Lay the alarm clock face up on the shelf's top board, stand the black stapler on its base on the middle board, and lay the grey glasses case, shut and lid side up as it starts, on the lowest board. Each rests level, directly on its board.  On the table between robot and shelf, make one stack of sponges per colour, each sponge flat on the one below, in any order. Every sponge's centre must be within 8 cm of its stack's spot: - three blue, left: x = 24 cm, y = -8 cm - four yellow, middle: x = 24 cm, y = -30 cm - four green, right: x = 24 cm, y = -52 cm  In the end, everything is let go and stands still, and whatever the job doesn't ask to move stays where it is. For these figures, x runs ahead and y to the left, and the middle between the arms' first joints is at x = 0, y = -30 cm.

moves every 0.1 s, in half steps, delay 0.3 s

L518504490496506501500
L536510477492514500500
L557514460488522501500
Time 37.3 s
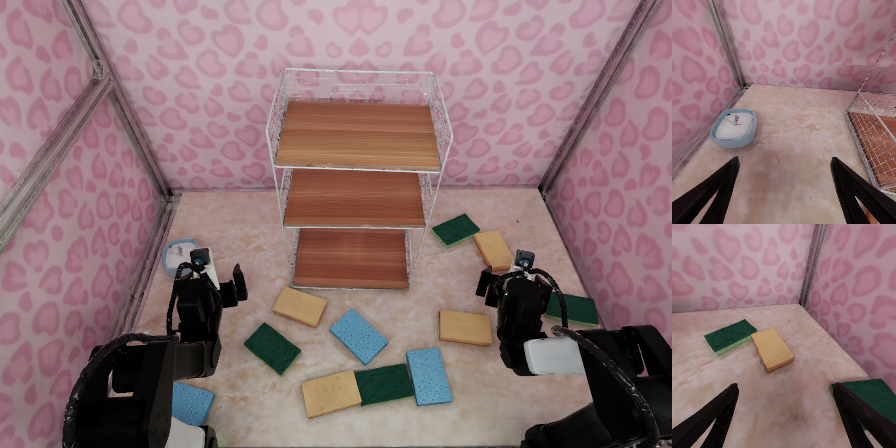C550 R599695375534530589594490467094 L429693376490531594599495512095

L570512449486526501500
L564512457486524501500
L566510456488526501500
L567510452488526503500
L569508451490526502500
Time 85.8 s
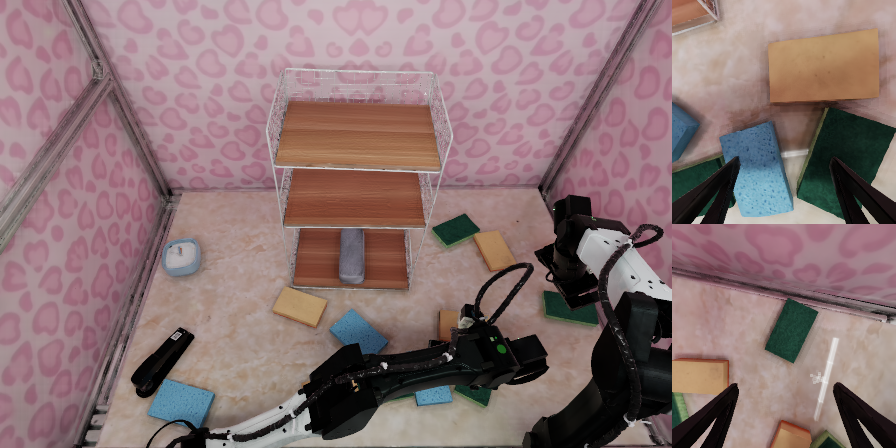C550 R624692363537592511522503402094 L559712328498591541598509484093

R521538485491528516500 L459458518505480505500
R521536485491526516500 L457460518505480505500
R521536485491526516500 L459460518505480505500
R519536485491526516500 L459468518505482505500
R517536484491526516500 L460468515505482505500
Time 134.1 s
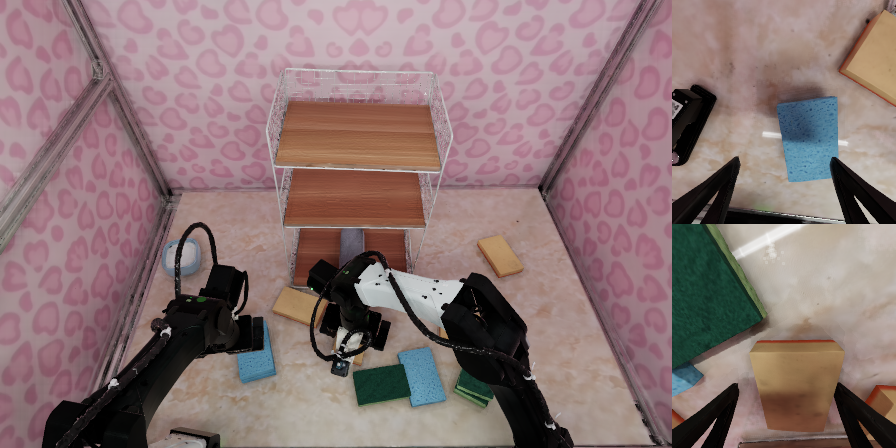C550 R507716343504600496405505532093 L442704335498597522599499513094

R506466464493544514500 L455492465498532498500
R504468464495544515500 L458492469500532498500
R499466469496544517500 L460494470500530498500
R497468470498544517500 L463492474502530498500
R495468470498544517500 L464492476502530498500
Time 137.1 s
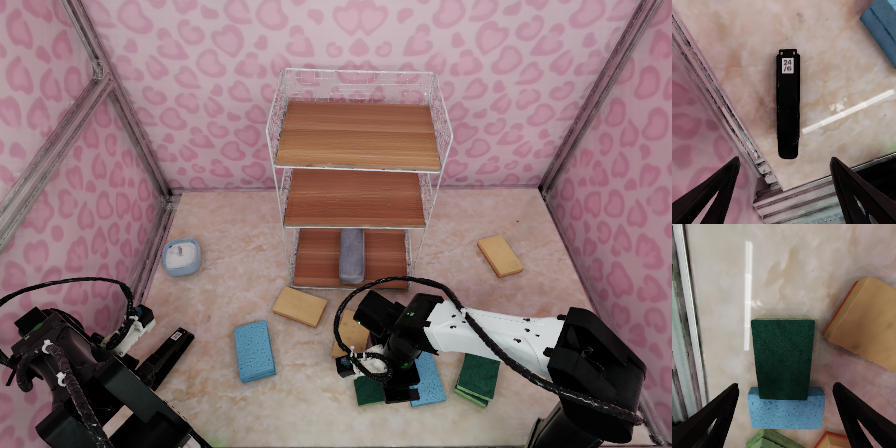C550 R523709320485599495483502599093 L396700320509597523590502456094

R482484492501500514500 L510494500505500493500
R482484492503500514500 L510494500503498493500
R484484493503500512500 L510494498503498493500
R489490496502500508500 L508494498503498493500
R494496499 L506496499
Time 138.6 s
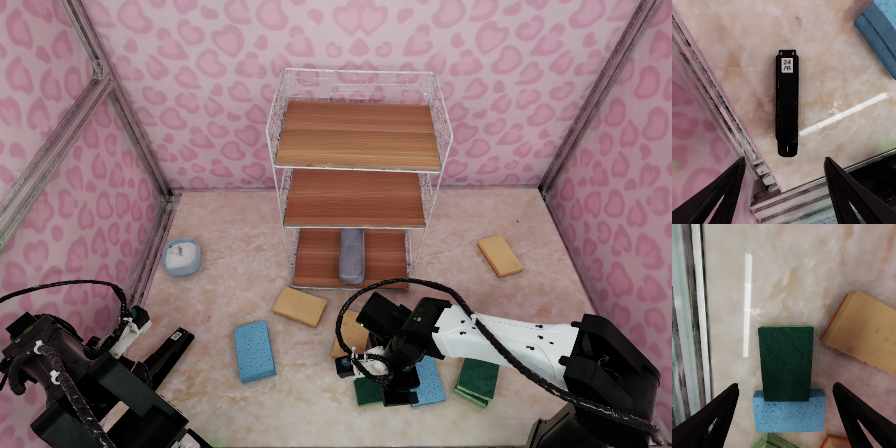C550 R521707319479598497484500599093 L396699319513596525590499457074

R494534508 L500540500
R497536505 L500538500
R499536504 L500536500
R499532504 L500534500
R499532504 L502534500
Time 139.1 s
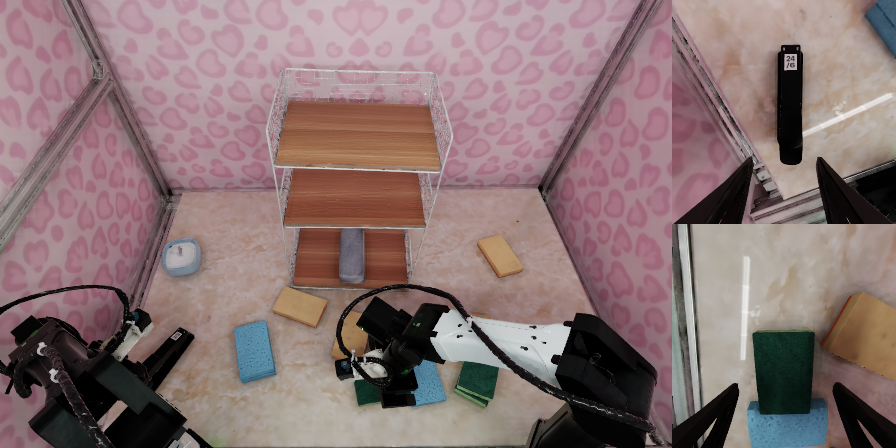C550 R520711319477597498484498599093 L395703320512596526590501457065

R499528504 L504530499
R502526502497500497500 L505528497498500498500
R504526501497500495500 L509526494
R508526498497500495500 L510526491495500495500
R508524498497500495500 L511522493
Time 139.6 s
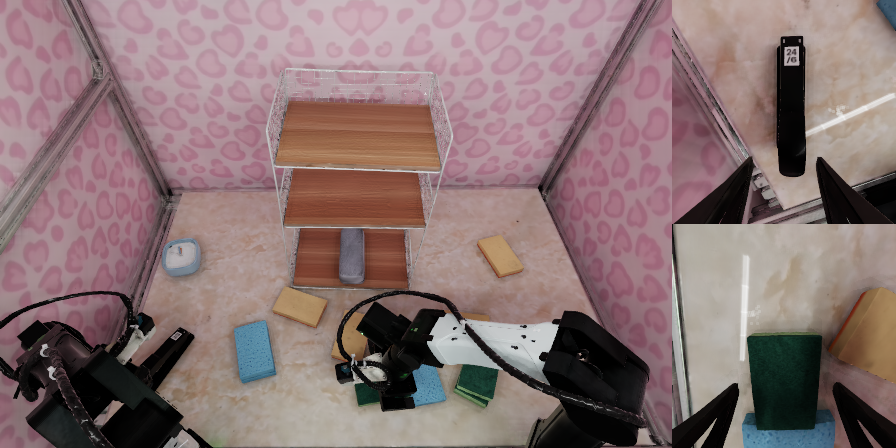C550 R520715319477597498484498599093 L395707320511596526590501457065

R508518500 L507518496
R504514501 L507514496
R502514502 L505512497
R504514501 L505512497
R504514501 L505512497
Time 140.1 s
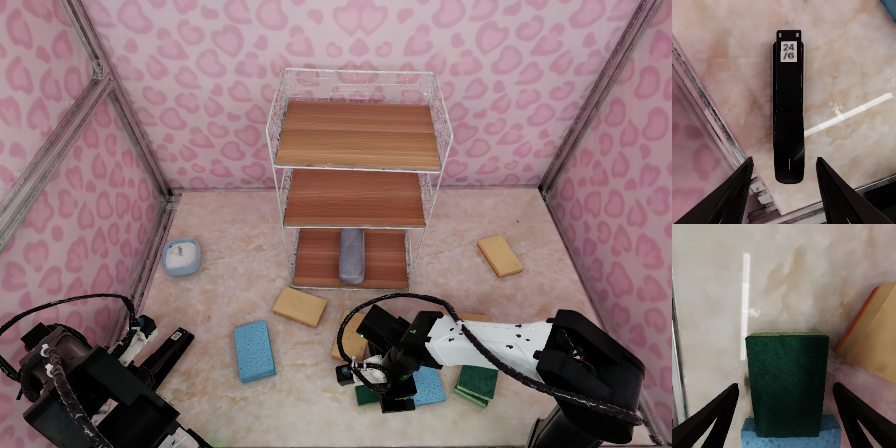C550 R520717319478597498484499599093 L395709319513596525590499457065

R504510501 L505512495
R502506502 L505510497
L502506498
hold
hold
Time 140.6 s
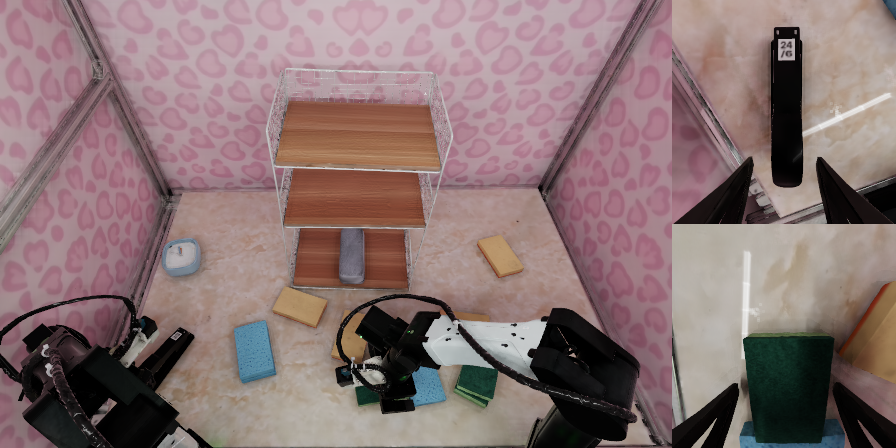C550 R521718319479598497484500599093 L396710319513596525590499456065

hold
hold
hold
L502500498500500500460
L502500500500500500460
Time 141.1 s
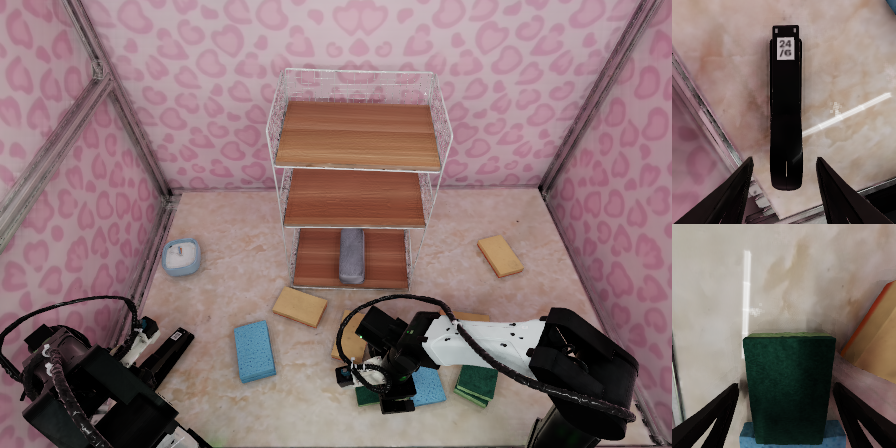C550 R521719318479598497484500599093 L396711319513596524590499456065

L500500500500500500460
L500498500500500502473
L500498500500500502474
L500498500500500500474
L500498500500500500474
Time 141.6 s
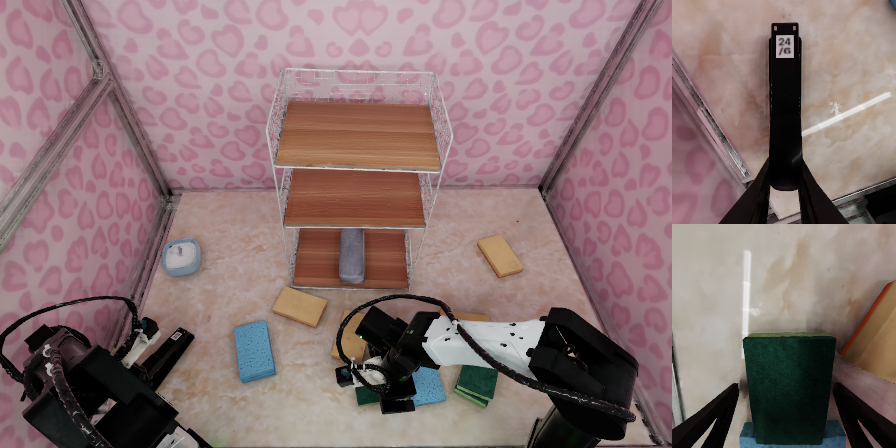C550 R521719318479598497484500599093 L396711319513596524590498456026

L502484502500494500490
L503472505500490500490
L506470515500482502490
L506468525503476503490
L510470533507474503490
L510476535507474503490
L514480534507474503490
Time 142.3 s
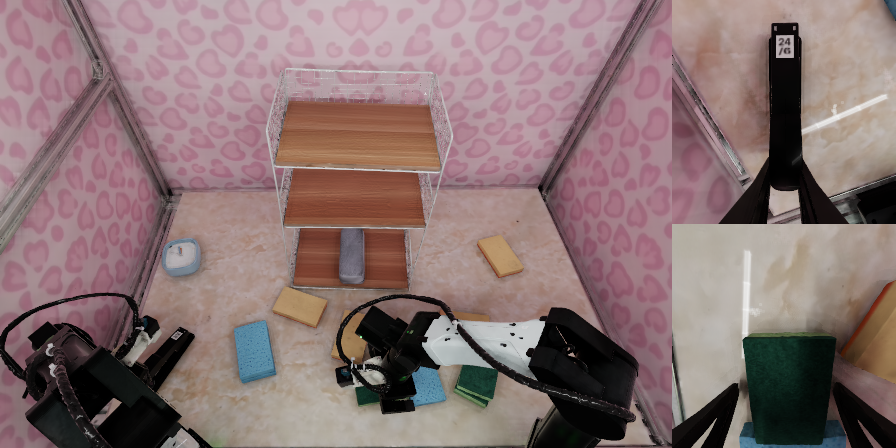C550 R521719318479598497484500599093 L397710319513597522592497461026

L515486531507474503490
L513486532509474502490
L508484535509474504490
L503486540512478506490
L502486543512480508490
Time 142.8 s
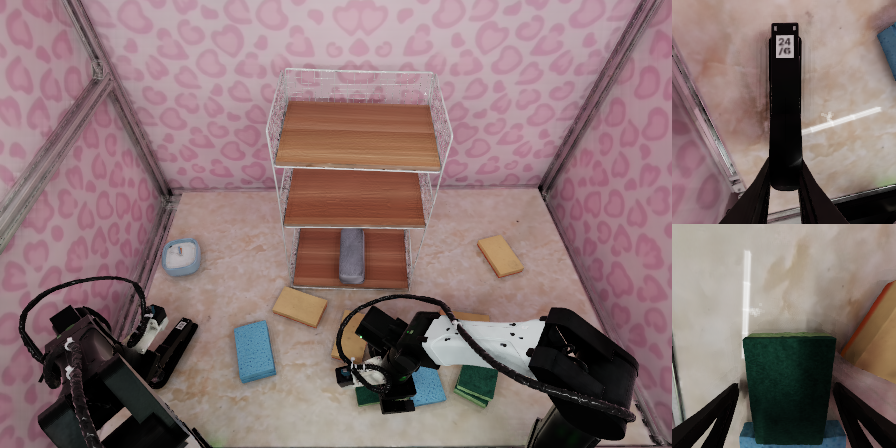C550 R521719318479598497484500599093 L402708323510597522596496473026

L495486534512486508490
L493490530512490508490
L490494527514494507490
L491496525514498507490
L492496520512500506490
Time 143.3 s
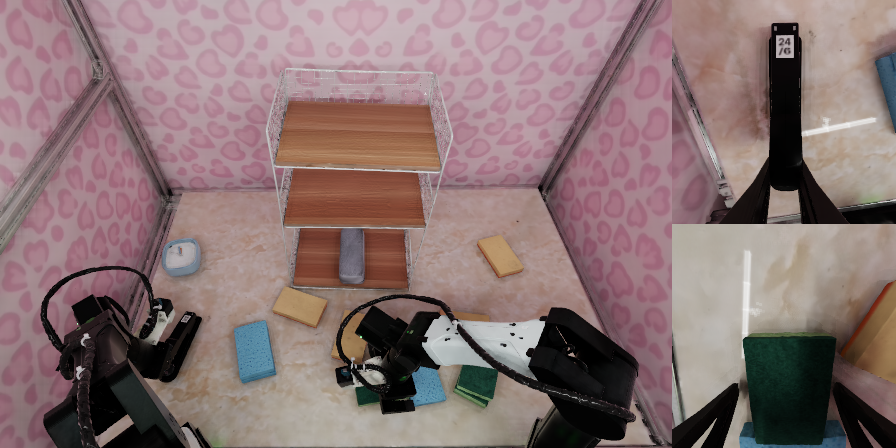C550 R521719318479598497484500599093 L406709327507597523598497483026

L495498515509500504490
L499502513507500503490
L498500511
L498500509
L497498507
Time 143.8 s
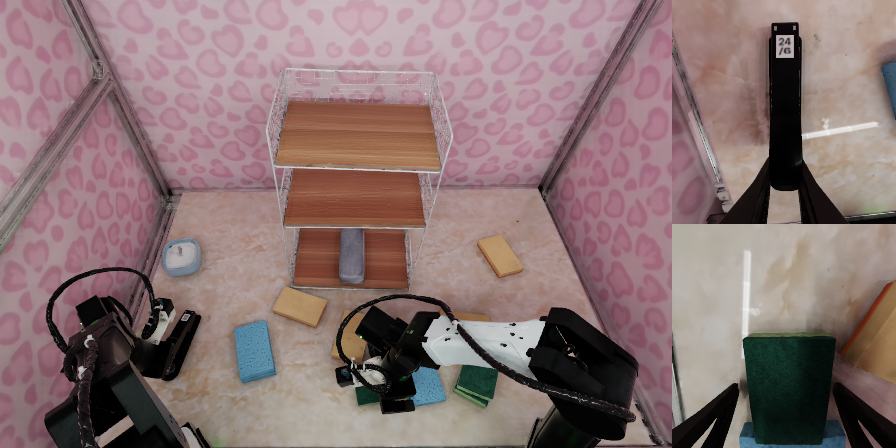C550 R521719318479598497484500599093 L406710328506597525599498484026

L497498507
L497498507
L497498507
L497496505
L499496504
L499496504
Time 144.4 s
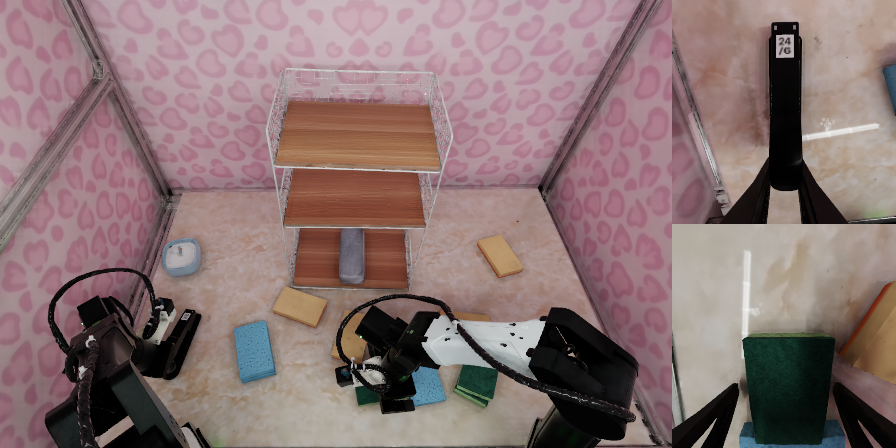C550 R521719319479598497484500599093 L406711329506596526599498484026

L499496504
L499496504
L498496502
L498496502
L498496502
L497496503
L497496505
L498498502
L498498502
L498498502
L498498502
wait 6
L498498502500500500539
L498498502500500500539
L500496510510502498533
L503494514519506496500
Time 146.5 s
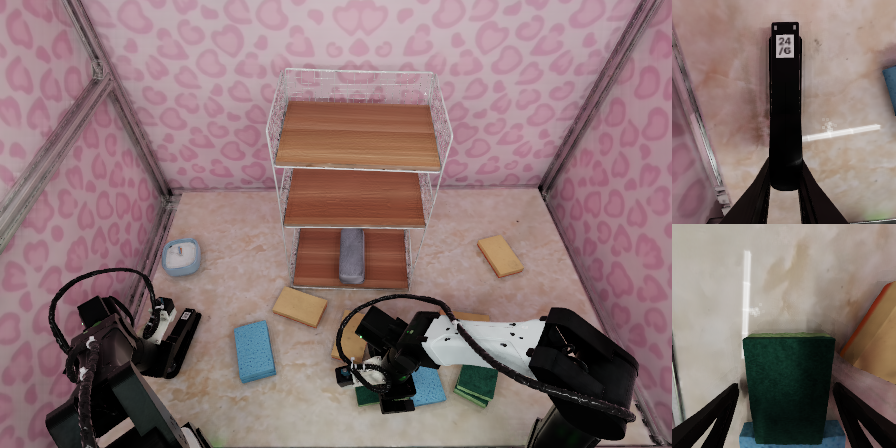C550 R521719319479598497484500599093 L406710329505596527599499484029

L502492518532508495500
L502494516540508495500
L504498509546508494500
L508498508550510493500
L506496509552510492500
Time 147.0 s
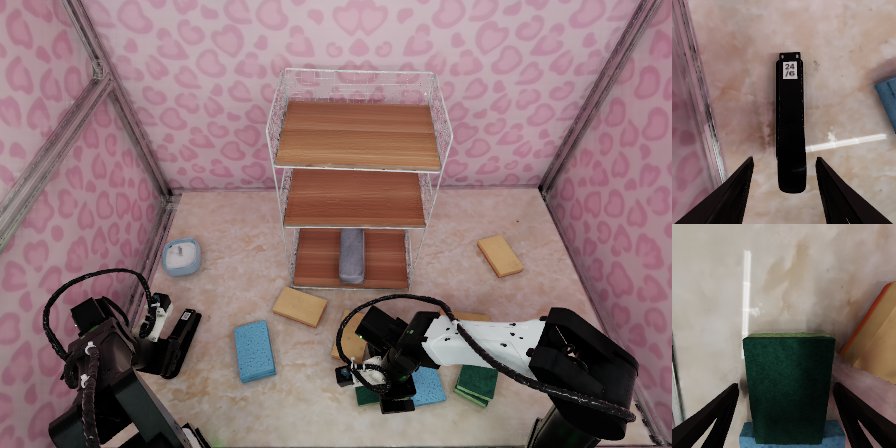C550 R521719319479598497484500599093 L405708332505592539599502483065

L509494510554510492500
L506492509556510493500
L508490508558512495500
L506486509559512497500
L506484509559512499500
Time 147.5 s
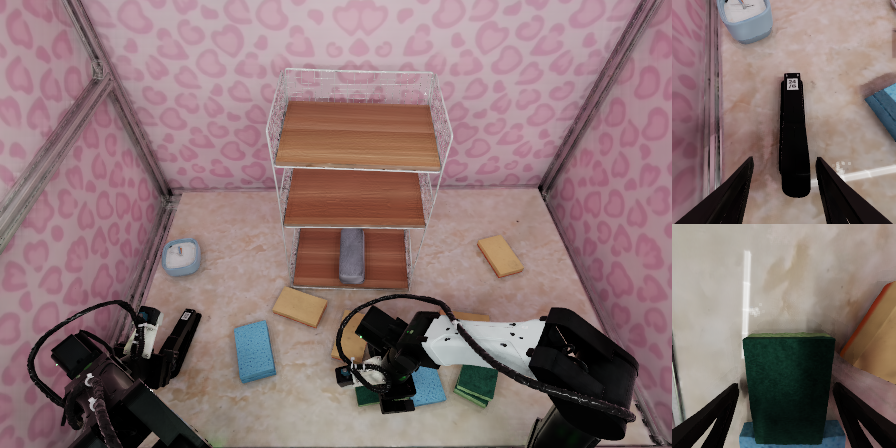C550 R521719319479598497484500599093 L404708332509576564599503483065

L506488507559512499500
L505486505559512499500
L505486503559512499500
L504486501558510501500
L510490498551508499500
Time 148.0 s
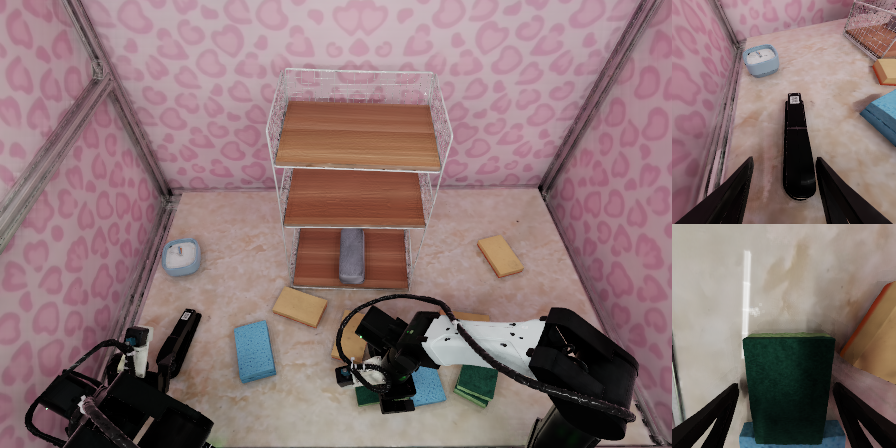C550 R521719319479598497484500599093 L403707332511550586598507483065

L512494497546506496500
L514494497537506492500
L515498494528504487500
L513496495520504489500
L515500494513502487500
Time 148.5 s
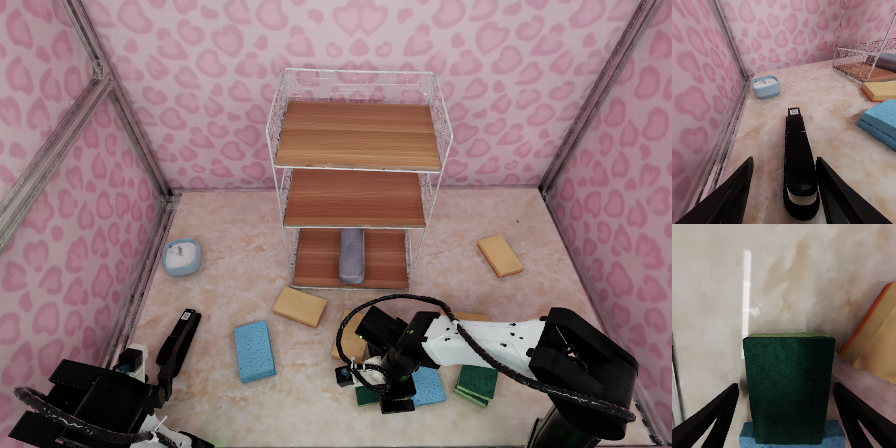C550 R521719319479598497484500599093 L403708332515523596598508483065

L519506494509502484500
L521510493503500479500
L517508492502500481500
L515506493500498484500
L513506495501498485500
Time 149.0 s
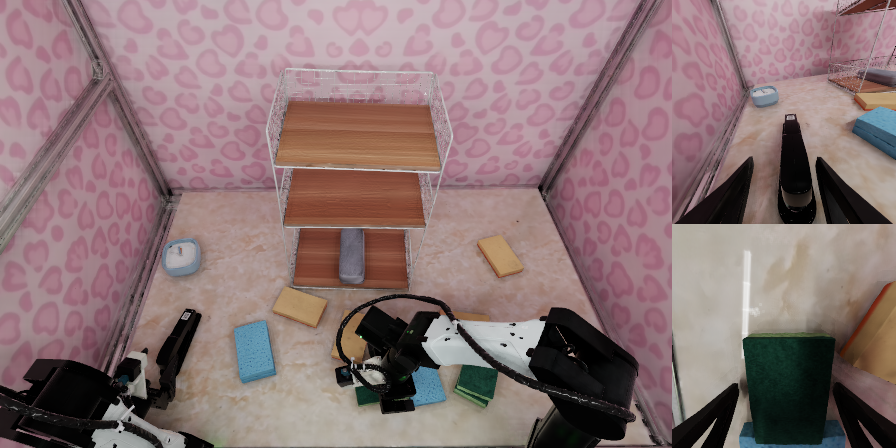C550 R521719319479598497484500599093 L404708332517512598598506482065

L515508494499500486500
L513508495499500486500
L513508495499500488500
L509506496500500490500
L509506496498500492500
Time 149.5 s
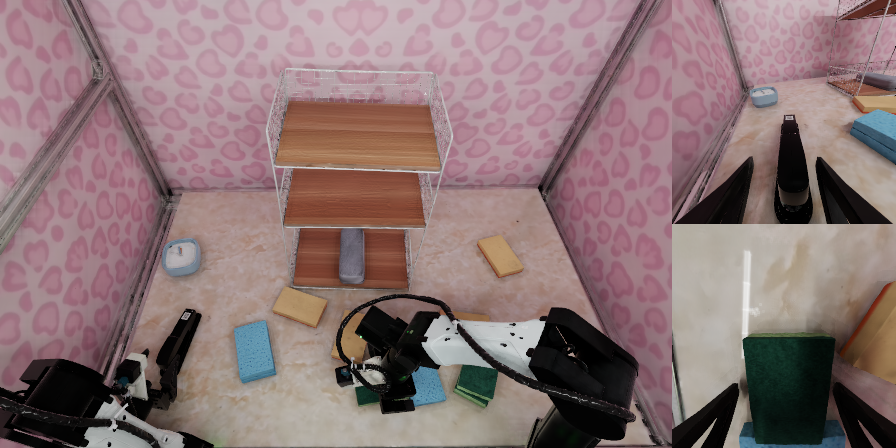C550 R521719319479598497484500599093 L405708332517511598598504482065

L508504498
L504502499
hold
hold
hold
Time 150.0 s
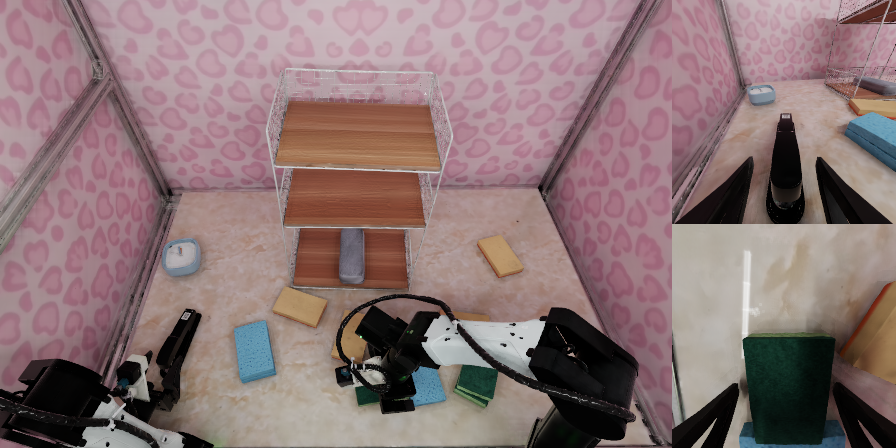C550 R521719319479598497484500599093 L406709331518510598598498482065

R500500502500500500460 L500500500500500502460
R500500500500500500460 L498498500500500502460
R500500500500500500460 L498498500500500502460
R500500500500500500460 L500500500500500502473
R500500500500500500460 L500500500500500502474
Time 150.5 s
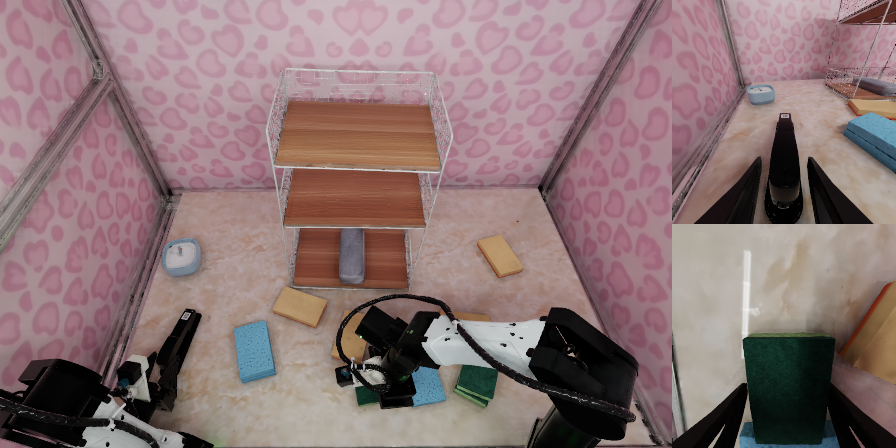C550 R521719319479598497484500599066 L407709331518511598598498482037

R500500500500500500460 L498498500500500502474
R500500500500500500460
R507490496497500497490 L502492500499500494490
R511482493497502495490 L506486499496498484490
R513466493497506495490 L504464501493496479490
R514452497498510498490 L501446506490496474490
